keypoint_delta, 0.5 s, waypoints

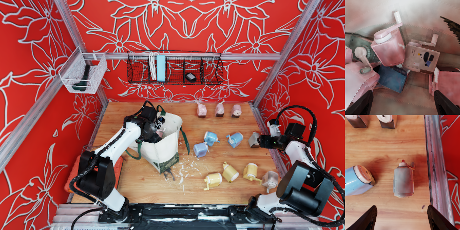R 516 750 470, -1 78 63, 100 1 0, 69. L -112 736 470, 9 95 31, 75 14 -65, 84. Camera 880, 0 76 65, 100 0 0

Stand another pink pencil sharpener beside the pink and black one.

R500500500495500500504500500 L500494508498498518507491512
